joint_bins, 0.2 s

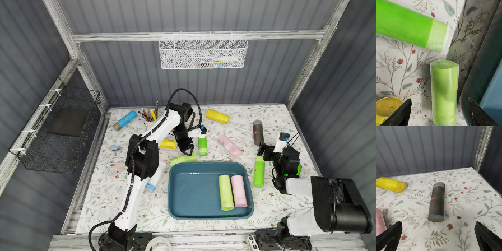R joints -5 84 18 50 0 4, 377 -336 129, 96 -9 -28, -11 -99 -7, 97. L joints -28 138 126 -81 15 45, 389 61 84, -16 -21 -96, -93 -29 22, 71. Camera -123 50 893, 63 0 -78, -2 -100 -2

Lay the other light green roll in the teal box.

128 128 128 128 128 128 255 127 128 129 127 127 127 185
